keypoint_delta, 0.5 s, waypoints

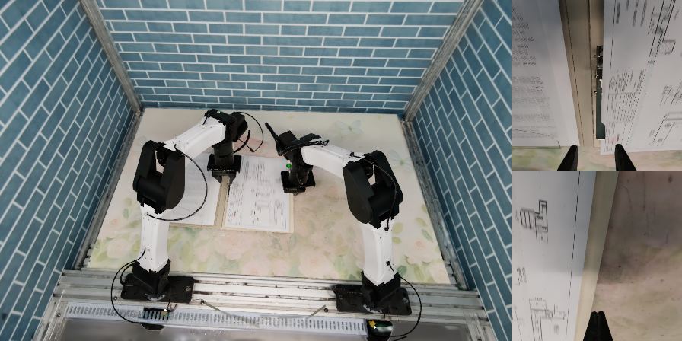R 124 866 503, 0 100 1, 99 0 11, 0. L -107 817 522, -3 99 -12, 100 2 -6, 31. Camera 906, -1 82 57, 100 1 0

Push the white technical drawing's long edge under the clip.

R502510500503501497503501497 L500499499498500501507501500
